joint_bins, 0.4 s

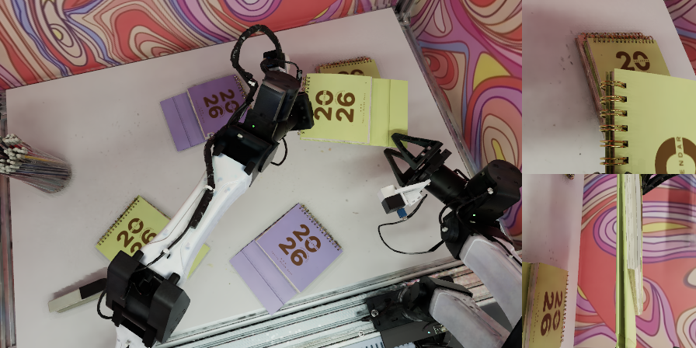R joints -29 69 17 36 -57 -104, 313 -321 159, 87 47 -15, 14 6 99, 60. L joints -46 135 123 -24 3 -36, 455 -164 168, 53 -61 -59, -34 -79 52, 14. Camera 142 4 790, 28 -7 -96, -25 -97 0

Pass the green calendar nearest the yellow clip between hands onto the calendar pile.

129 128 129 126 130 127 85 128 129 129 128 128 128 0
